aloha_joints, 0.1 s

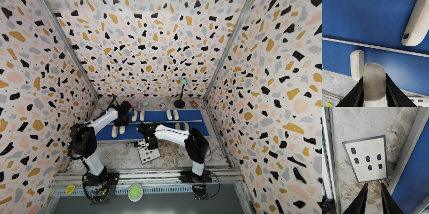R joints 58 105 79 -60 -3 -45, 183 -5 81, 2 9 -100, 98 21 4, 27. L joints -20 103 81 -63 -15 -29, 343 224 110, 19 20 -96, 18 -97 -16, 36. Camera -139 -40 873, 66 -4 -75, -3 -100 3
[-0.351, 1.791, 1.413, -1.094, -0.263, -0.508, 0.39, 1.011, 1.837, 1.382, -1.050, -0.048, -0.788, 0.29]

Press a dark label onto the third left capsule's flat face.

[-0.353, 1.764, 1.445, -1.125, -0.263, -0.511, 0.20, 1.064, 1.908, 1.362, -1.006, -0.017, -0.876, 0.29]
